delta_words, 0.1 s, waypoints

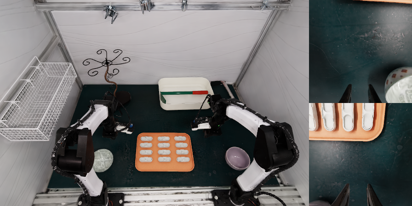R 282 772 442, -20 98 -1, -1 1 100, 27. L -211 773 428, 0 100 0, 3 0 -100, 26. Camera 865, 1 76 65, 100 -1 0

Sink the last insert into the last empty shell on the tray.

done
